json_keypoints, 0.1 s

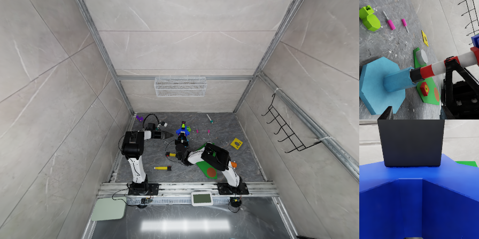R 364 33 151, 99 -14 0, -14 -99 -2, 20. L 374 129 112, 9 -98 -20, -46 -22 86, 48. Camera -122 65 910, 65 -1 -76, -1 -100 0
{"right": {"points": [244.8, 50.6, 151.0, 366.4, 53.0, 151.5, 360.7, 13.7, 150.7]}, "left": {"points": [363.5, 246.5, 136.9, 358.5, 122.0, 141.6, 389.3, 136.9, 83.2]}}

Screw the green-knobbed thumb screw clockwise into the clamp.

{"right": {"points": [245.0, 52.8, 168.6, 365.1, 44.3, 170.6, 362.0, 24.5, 169.7]}, "left": {"points": [363.4, 246.6, 136.8, 358.4, 122.1, 141.6, 389.2, 137.0, 83.3]}}
